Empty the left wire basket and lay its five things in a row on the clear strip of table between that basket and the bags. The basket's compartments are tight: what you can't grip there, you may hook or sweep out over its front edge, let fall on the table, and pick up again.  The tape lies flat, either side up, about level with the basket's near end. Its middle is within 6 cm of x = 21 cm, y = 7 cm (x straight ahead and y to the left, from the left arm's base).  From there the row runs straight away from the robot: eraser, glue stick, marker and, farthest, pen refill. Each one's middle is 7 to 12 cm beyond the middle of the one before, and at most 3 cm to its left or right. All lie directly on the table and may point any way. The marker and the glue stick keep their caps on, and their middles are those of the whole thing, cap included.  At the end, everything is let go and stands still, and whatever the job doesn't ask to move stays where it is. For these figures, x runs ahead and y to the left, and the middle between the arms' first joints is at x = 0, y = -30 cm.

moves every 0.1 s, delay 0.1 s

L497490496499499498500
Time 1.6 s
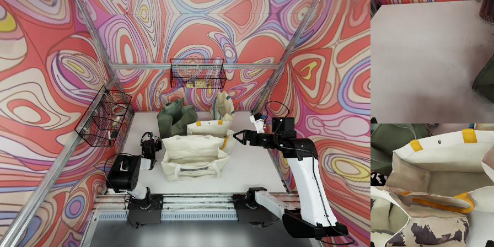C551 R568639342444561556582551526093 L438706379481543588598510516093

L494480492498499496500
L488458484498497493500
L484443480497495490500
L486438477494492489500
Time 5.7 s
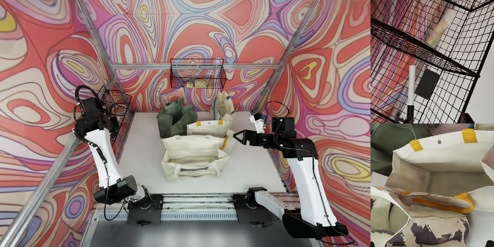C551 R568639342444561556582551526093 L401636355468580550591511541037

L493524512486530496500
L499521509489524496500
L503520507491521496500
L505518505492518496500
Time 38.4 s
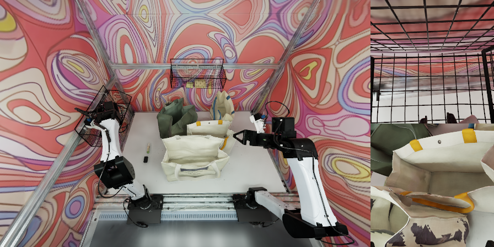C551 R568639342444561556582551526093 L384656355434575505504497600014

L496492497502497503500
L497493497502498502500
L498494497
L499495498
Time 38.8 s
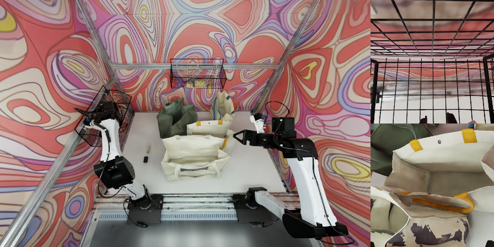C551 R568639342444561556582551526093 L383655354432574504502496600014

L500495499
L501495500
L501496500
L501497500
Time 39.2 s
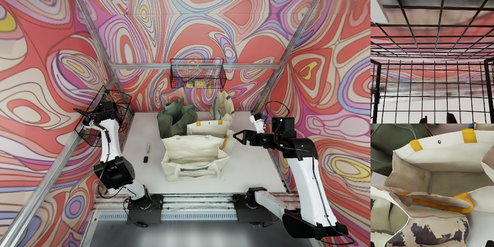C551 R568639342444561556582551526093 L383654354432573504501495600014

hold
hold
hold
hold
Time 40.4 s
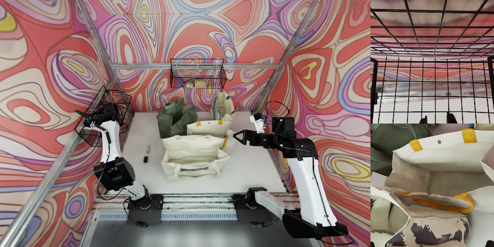C551 R568639342444561556582551526093 L383657354432573505501495600014

L499509501
L504507501499501494500
L508506500499501490500
L512506500498501486500
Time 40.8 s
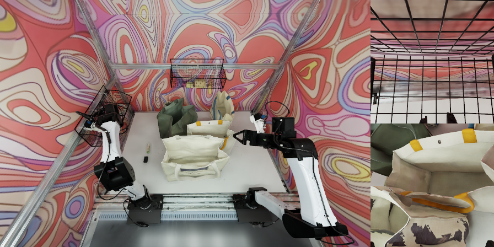C551 R568639342444561556582551526093 L383658354433574505501494600014

L513509500497501484500
L515515499495501481500
L517519498495501480500
L517518499495502481500
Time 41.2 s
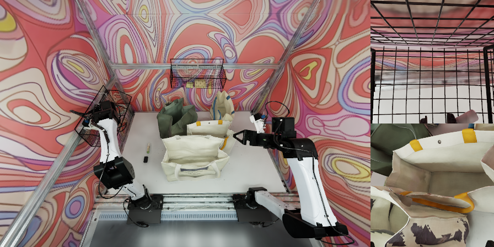C551 R568639342444561556582551526093 L386655354441581507501492600014

L517517499495502482500
L513516499496501486500
L509516500496501490500
L506512500496500493500
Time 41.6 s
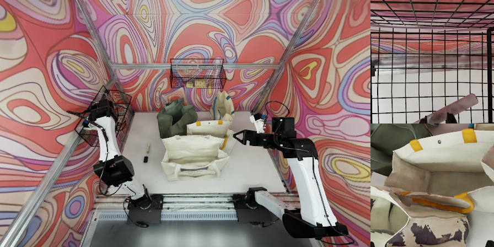C551 R568639342444561556582551526093 L389656354451587508502492600014

L504506499496500494500
L505499499495503495500
L507494499496505496500
L513492498495513497500
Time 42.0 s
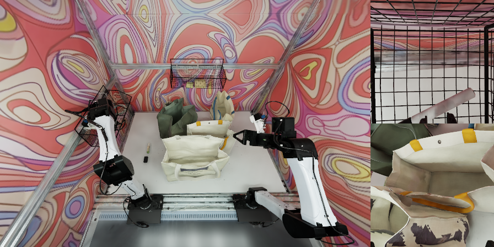C551 R568639342444561556582551526093 L390653354452587508502491600014

L518492498493521497500
L522491498493527498500
L524485498496530499500
L524482498498531500500
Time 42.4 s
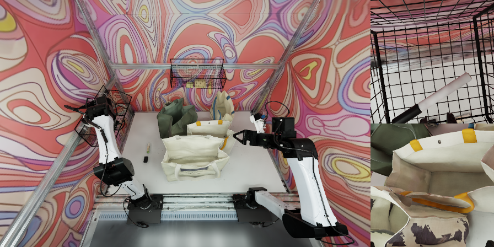C551 R568639342444561556582551526093 L393649353454588512517496598014

L523484499498532500500
L521488501497533500500
L521491503497534500500
L520492503499534500500
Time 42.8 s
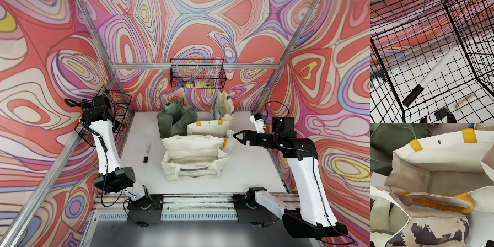C551 R568639342444561556582551526093 L398642350456587524543497590014

L519491503500534501500
L518493504501533501500
L517496505501533501500
L517500507501534501500
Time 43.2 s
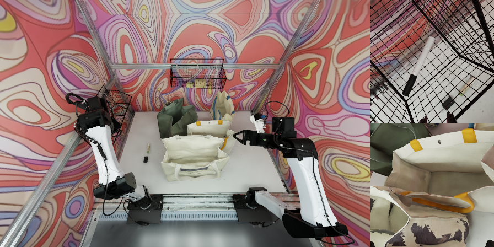C551 R568639342444561556582551526093 L403637348463586536567498574014

L517500508502534501500
L517499508503534501500
L516498508504532501500
L513500510503527501500
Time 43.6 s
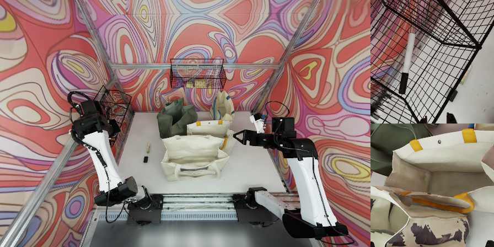C551 R568639342444561556582551526093 L407636346472585546585499553014

L513501510503525501500
L513501510504525500500
L512501508504524500500
L512500508504523500500
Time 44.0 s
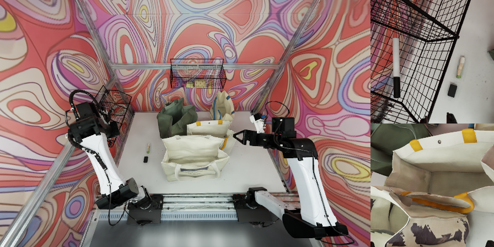C551 R568639342444561556582551526093 L409635346480584551594500535014

L513500508504522500500
L511501508503517499500
L509502508503512498500
L508503507502509497500
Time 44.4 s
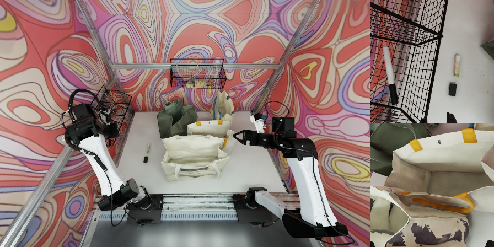C551 R568639342444561556582551526093 L411634346487582556598502521014

L506503507502506497500
L506503507502505497500
L505503506502505497500
L504503506502504498500
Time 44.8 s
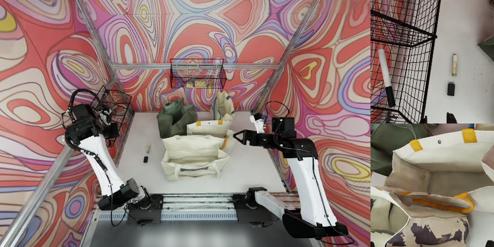C551 R568639342444561556582551526093 L412634346489582556599501517014

L502501505502503499500
L500499504
L500498503
L499499502
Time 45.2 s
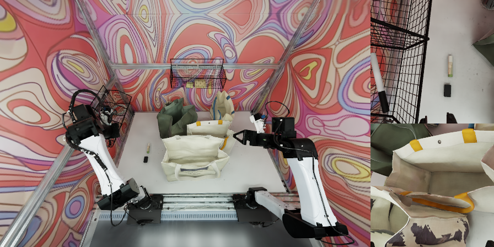C551 R568639342444561556582551526093 L413635347493581558599499514014

hold
hold
hold
hold
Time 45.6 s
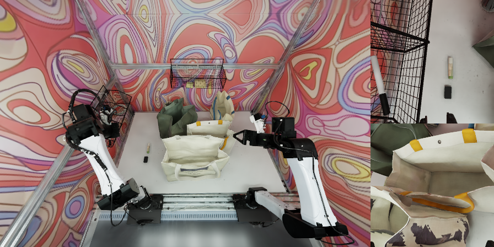C551 R568639342444561556582551526093 L413635348493581558599499514014

L497502500499495500500
L495503501500491500500
L490505503501484501500
L486506504502478502500
L482505506503473503500
L478504507504470503500
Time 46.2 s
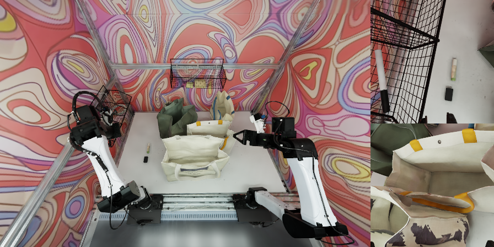C551 R568639342444561556582551526093 L411637348486581557597499526014

L476503507504468503500
L475503506505467504500
L474503505505467504500
L474503504505467504500
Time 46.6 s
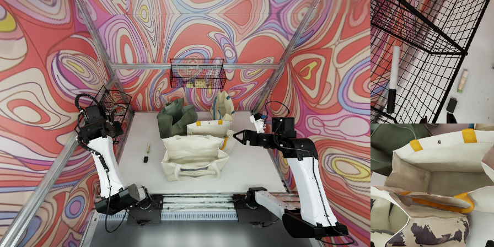C551 R568639342444561556582551526093 L407640351470580553587500549014

L474502504505467505500
L474503504505467505500
L473507504504467504500
L473509504503466504500
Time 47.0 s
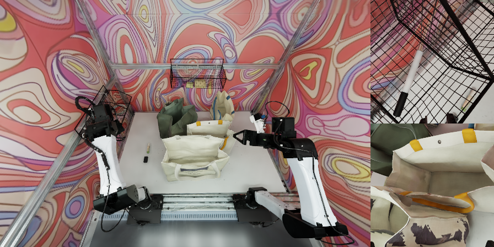C551 R568639342444561556582551526093 L402641352454576546570499571014

L473509503503466504500
L475509502503467504500
L474507500503467505500
L475505499504467506500
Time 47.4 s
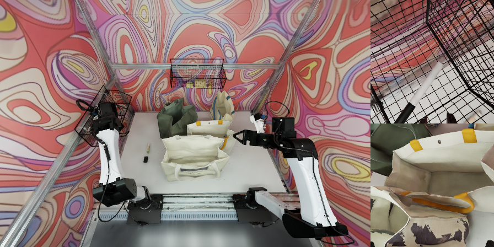C551 R568639342444561556582551526093 L396646354443575532547499588014

L476503499504467506500
L477503497503467506500
L478504495502470506500
L481506493501474506500
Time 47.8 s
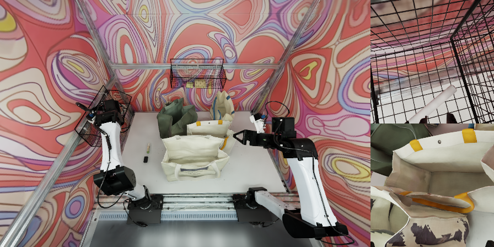C551 R568639342444561556582551526093 L390649356434573517520495598014

L486503491500481506500
L488502492499487506500
L489501493498492506500
L489504494497494506500
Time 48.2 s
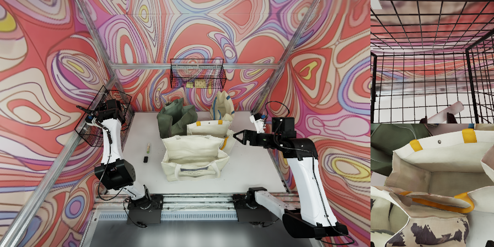C551 R568639342444561556582551526093 L387651356431572509505493600013

L488507494496495506500
L489505494496496505500
L489503494497496506500
L489502494497497506500
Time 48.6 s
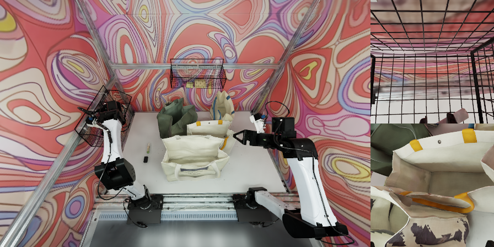C551 R568639342444561556582551526093 L386653356430571507504493600013

L491502493497497506500
L492497493497497505500
L494493493498498505500
L494492492497498505500
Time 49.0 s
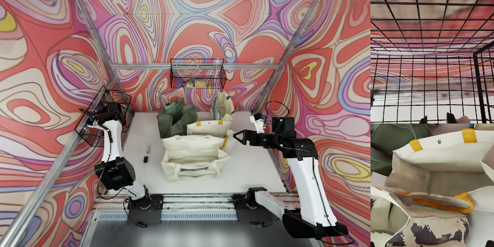C551 R568639342444561556582551526093 L385656357429570507503493600013

L495493492497498505500
L495493491497497505500
L496494492497498504500
L497496493498498503500
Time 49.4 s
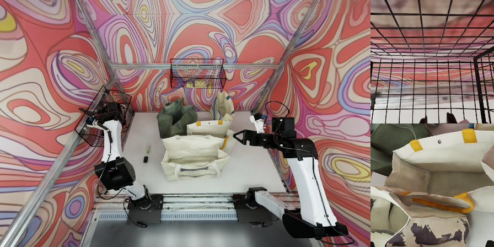C551 R568639342444561556582551526093 L384655356427568506502494600013

L499498495
L500499497
hold
hold
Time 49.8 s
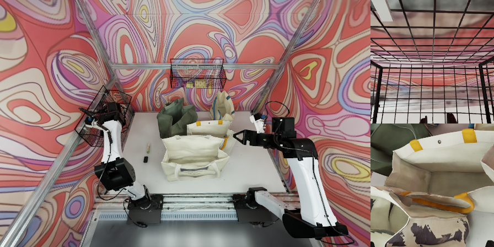C551 R568639342444561556582551526093 L383654355426567504501496600013

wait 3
L500504502500500498500
L500506502500501497500
L500510503500501495500
L500513503501501494500
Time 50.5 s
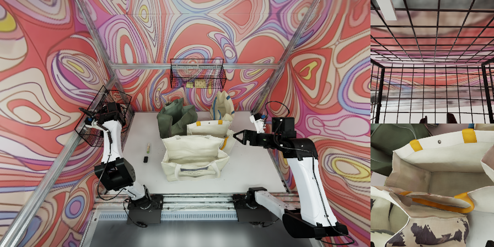C551 R568639342444561556582551526093 L383654354426567503501496600013

L501515504500501492500
L502515505500501493500
L502516505500502493500
L502518505499502493500
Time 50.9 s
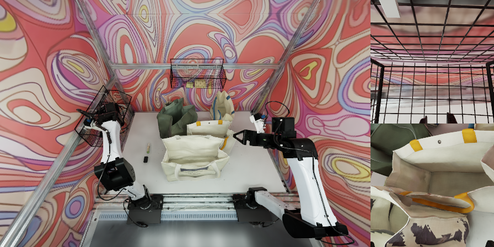C551 R568639342444561556582551526093 L383655354428570504500495600013

L502519505499501493500
L502517504499501494500
L501515504499501495500
L501515504498501495500
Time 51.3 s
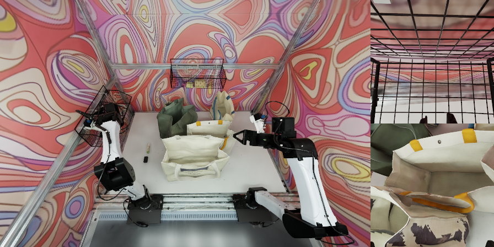C551 R568639342444561556582551526093 L383656354430572505501494600013

L501513503498501496500
L501513503498501496500
L501512503498501497500
L501508503
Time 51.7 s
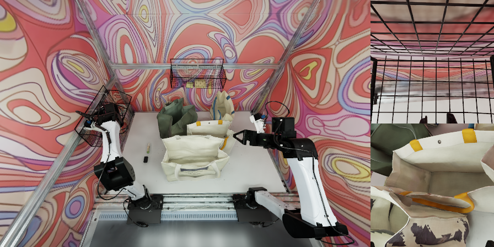C551 R568639342444561556582551526093 L383658354432573504501495600013

L501505503
L501505503
L501505502
L502504502
